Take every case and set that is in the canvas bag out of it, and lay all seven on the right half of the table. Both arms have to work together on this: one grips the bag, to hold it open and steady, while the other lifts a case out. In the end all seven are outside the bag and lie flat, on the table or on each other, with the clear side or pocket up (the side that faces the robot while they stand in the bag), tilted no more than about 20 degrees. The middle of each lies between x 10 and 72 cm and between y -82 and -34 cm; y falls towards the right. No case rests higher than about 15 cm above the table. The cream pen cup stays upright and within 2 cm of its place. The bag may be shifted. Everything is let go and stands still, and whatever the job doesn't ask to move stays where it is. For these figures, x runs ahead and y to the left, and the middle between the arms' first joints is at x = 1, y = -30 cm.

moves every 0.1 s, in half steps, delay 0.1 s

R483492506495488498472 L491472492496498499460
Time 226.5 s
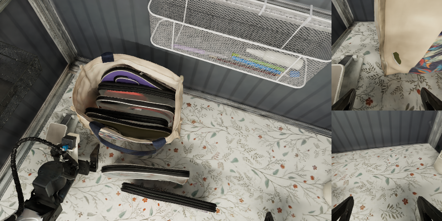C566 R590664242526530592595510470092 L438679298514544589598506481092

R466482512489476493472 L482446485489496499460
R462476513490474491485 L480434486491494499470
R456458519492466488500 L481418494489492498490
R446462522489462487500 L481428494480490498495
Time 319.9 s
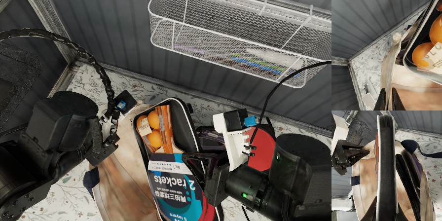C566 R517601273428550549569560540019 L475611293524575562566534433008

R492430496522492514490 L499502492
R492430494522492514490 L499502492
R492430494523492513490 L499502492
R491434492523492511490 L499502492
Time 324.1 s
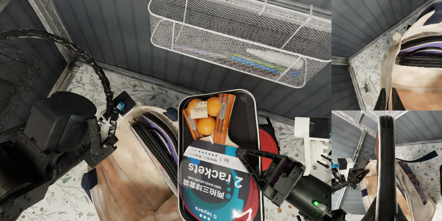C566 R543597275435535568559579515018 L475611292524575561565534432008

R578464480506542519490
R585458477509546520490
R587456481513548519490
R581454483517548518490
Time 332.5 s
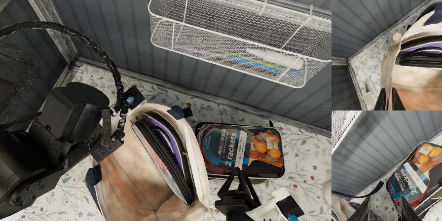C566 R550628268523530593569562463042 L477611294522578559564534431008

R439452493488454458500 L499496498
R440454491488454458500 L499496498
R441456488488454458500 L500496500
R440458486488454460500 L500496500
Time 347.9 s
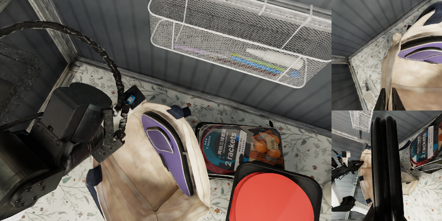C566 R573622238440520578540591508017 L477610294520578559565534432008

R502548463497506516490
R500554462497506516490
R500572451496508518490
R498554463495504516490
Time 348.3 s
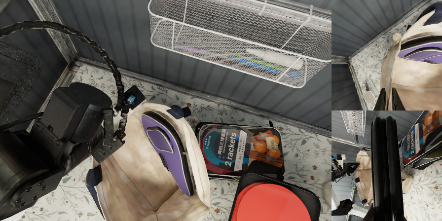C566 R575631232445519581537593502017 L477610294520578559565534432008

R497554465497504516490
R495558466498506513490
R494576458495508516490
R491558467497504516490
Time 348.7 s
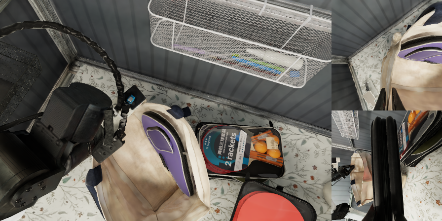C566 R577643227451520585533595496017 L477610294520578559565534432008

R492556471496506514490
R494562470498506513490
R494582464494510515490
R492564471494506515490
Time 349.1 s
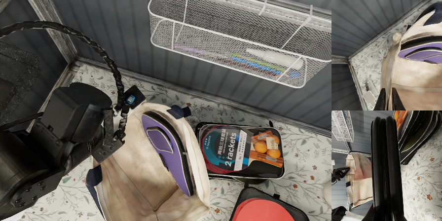C566 R578652223456520587530595493017 L477610294520578559565534432008

R492568475494504515490
R493576479494504513490
R491594473492506513490
R488576477494504513490
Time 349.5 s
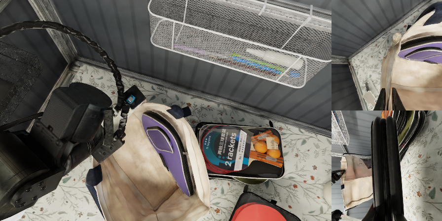C566 R579660220458521588527596490017 L477610294520578559565535432008

R489564485497502510490
R492554490
R490556489500500506490
R485552486498500507490
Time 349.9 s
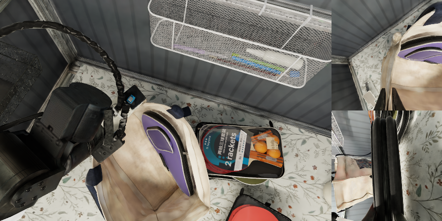C566 R579671219459522589525596488017 L477610294520578559565535432008

R483538487498500507490
R485532488498500507490
R483532489497500510490
R480536486496500512490
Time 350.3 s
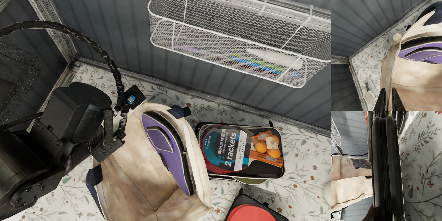C566 R580674220460521589528595490017 L477610294520578559565535432008

R480536484494500513490
R480534484494500513490
R480532484496498512490
R478530484494500513490
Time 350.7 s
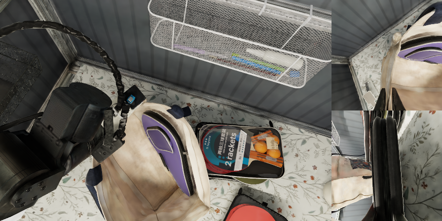C566 R580678220460521589528595490017 L477610294521578559565535432008

R477524482494498515490
R477516482494498513490
R477516482494498515490
R477516482494498515490
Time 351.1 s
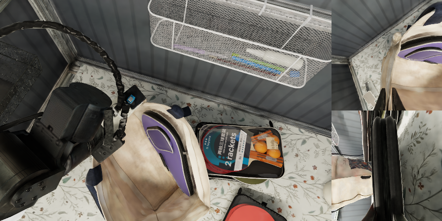C566 R580679220461521589529595490017 L477610294521578559565535432008

R477516482493498515490
R478514484494498515490
R482508489496498512490
R487504492497498510490
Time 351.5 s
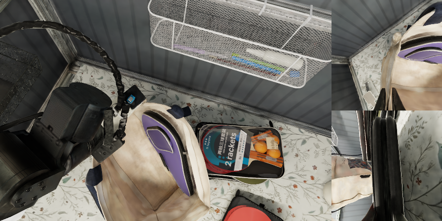C566 R578681218460522589525596487017 L477610294521578559565535432008

R492498496
R496496499
R496496499
R498496501
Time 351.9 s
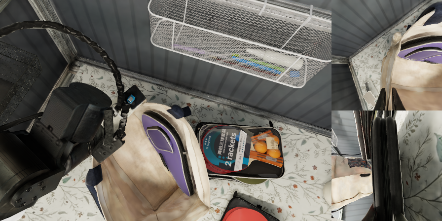C566 R577681218459522589523596487017 L477610294521578559565535432008

hold
R500498500502500499526
R500498500502500499526
R501500502501500497521
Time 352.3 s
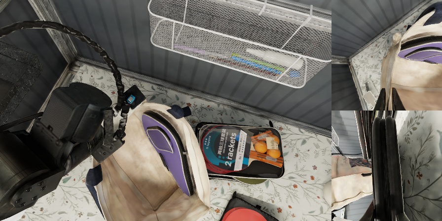C566 R577680218458520588520597488041 L477610294521578559565535432008

R504504501
R504506501
R504506501
R511504488496502489500
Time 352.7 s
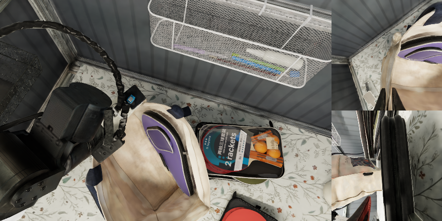C566 R577680218457520588520597488042 L477610294521578559565535432008

R517504475492502482500
R522500465488502479500
R523500463485502475500
R517500458482500479500
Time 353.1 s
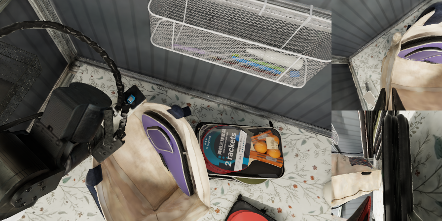C566 R580678214461524589529595487042 L477610294521578559565535432008

R510500454481498481500
R508494455481498481500
R507488453481496481500
R497448465485492482494
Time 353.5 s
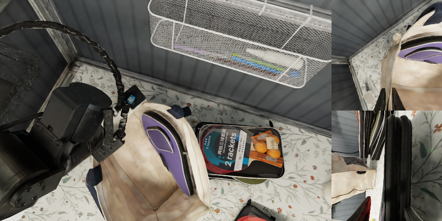C566 R583677209464531588536591482042 L477610294521578559565535432008

R490410478488488483494
R470386504490480476500
R453382524489474474500
R431402540485472474500
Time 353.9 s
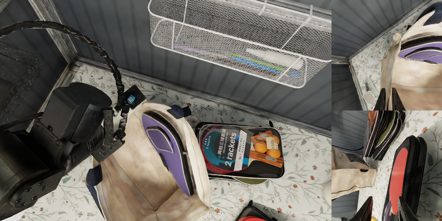C566 R583658210464536586556582489036 L477610294521578559565535432008

R433422544479478475500
R439434550480484471500
R448434558482490466500
R453434567486494460500
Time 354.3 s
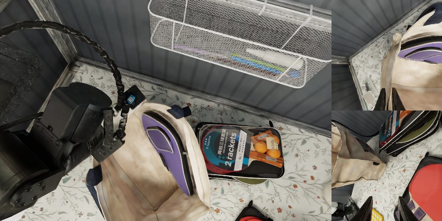C566 R568643219453544577570572502036 L477610294521578559565535432008

R457432574491498455500
R460430581498502450500
R460430588501504447500
R462436593503508446500
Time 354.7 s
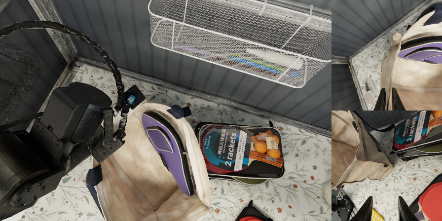C566 R554629231453552571582555514036 L477610294521578559565535432008

R463438595507510445500
R474448585509514451500
R483454575510516454500
R490460569509516457500
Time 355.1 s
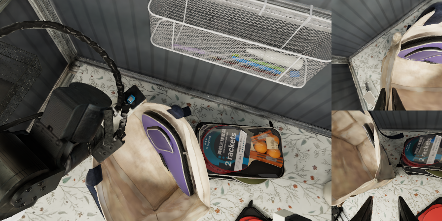C566 R542620244460557572591535523036 L477610294521578559565535432008

R500472551505516466500
R497472547507514466500
R491474547507514464500
R475466557510510461500
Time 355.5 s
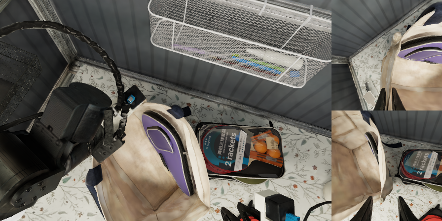C566 R536614252467558574594522524036 L477610294521578559565535432008

R486474547508510468500
R492478545507512466500
R489476548509512463500
R474468560512510460500
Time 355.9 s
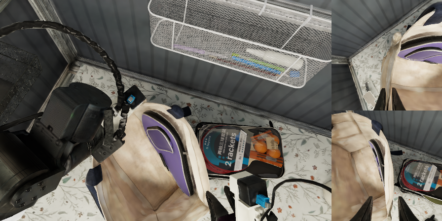C566 R529609259472558576595509528036 L477610294521578559565534432008

R484480546508510468500
R488488546507512466500
R486492551509512465500
R471486563514510461500
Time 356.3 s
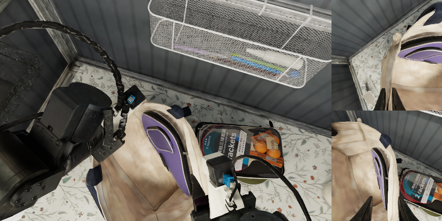C566 R521606267477557579595496531036 L477610294521578559565534432008

R480494547510508467500
R488516546509512470500
R497530546508514474500
R493534553511514475500
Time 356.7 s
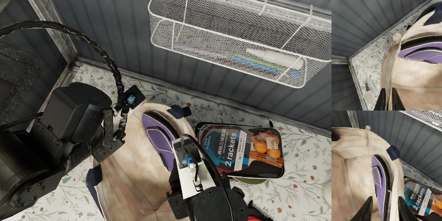C566 R514608274481557580593484533036 L477610294521578559565534432008

R491524547511512482500
R498520539510512486500
R508514531511514490500
R510514528512514492500
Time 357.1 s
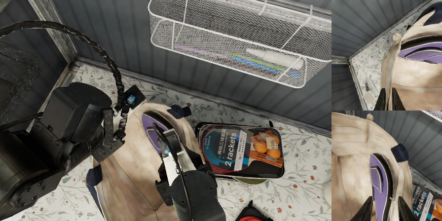C566 R511614278483557580592479534036 L477610294521578559565534432008

R509524527508514493500
R508522523506512494500
R508518523506512494500
R509522520506512492500
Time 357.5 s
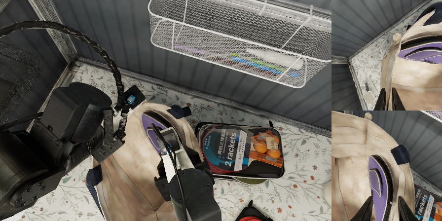C566 R510616280483556581592479533036 L477610294521578559565534432008

R507526521504512492500
R507528521504512492500
R508524518504514492500
R510518516504514492500
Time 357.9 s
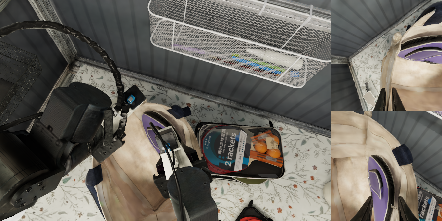C566 R509619281483555582592478533036 L477610294521578559565534432008

R511512513504514492500
R513510513504512492500
R515510512502512493500
R514512510502512493500
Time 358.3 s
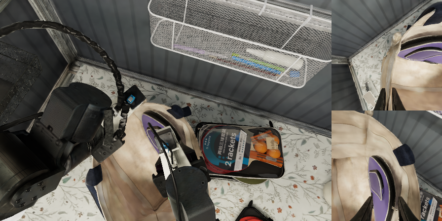C566 R509619282484555582592478533036 L477610294521578559565534432008

R513512508502512493500
R511508507502510493500
R510502505501508496500
R507498502
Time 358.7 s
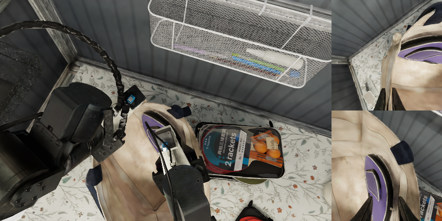C566 R510621283488555583592475530036 L477610294521578559565534432008

R504494501
R502492499
R500492500
R499492498
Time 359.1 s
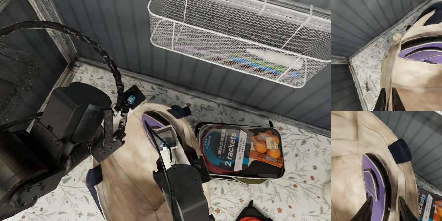C566 R511621283491555583593474528036 L477610294521578559565534432008

R499492498
R497494499
R499494498
hold
hold
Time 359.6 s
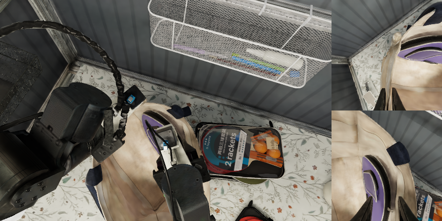C566 R511620283490554584593474527036 L477610294521578559565534432008

R499504498
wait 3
R496512514
R494524527500502500500
R492536539500504500500
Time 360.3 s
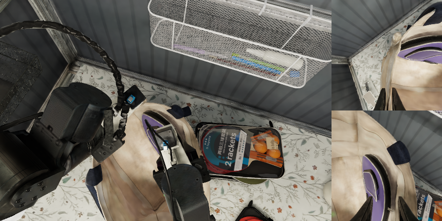C566 R511621283491555583593474528036 L477610294521578559565534432008

R493542547502506499500
R494534544504506499500
R497522541506508500500
R498514532509506501500
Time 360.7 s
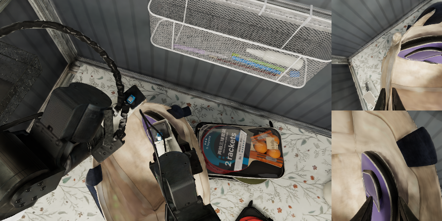C566 R509630289492558581592474528036 L477610294521578559565534432008

R498512526509506501500
R496520518509504501500
R493532515506504500500
R491542510503502501500
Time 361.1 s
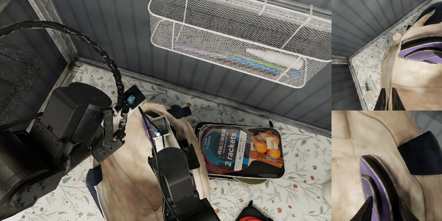C566 R508631291492555583593474526036 L477610294521578559565534432008

R485542505
R484536497499494509500
R482532491496488514500
R483530482491482518495
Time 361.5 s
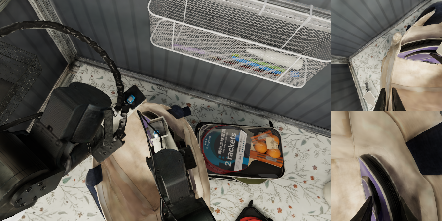C566 R506633292490553584594477526036 L477610294520578559566534433008

R483530474486478520495
R486530471484476520495
R488528472486476520500
R491526473486482515500
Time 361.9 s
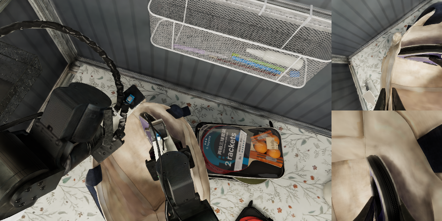C566 R503634290476553581593487535030 L477610294520578559566534433008

R488526472486482515500
R488524472486480515500
R495524472487482513500
R501522478490488508500
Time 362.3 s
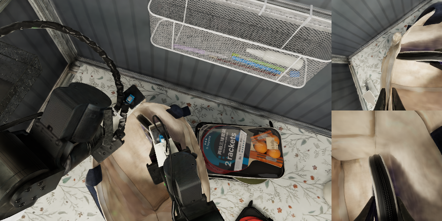C566 R501635288465554577590496544030 L477610294520578559566534433008

R505520484492494503500
R507518485494498500500
R510518486494500500500
R511518488493500498500
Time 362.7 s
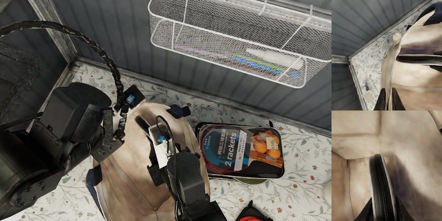C566 R500635287462553575589499546030 L477610294520578559565534433008

R511518490495500498500
R511514494495502498500
R509514495
R508512497
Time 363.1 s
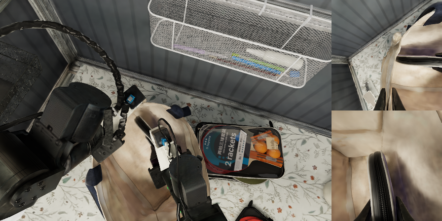C566 R500636286461554575588499547030 L477610294521578559565534432008

R506510498
R506510498
R506510498
R503510497
R503508497
R504508499
R502508499
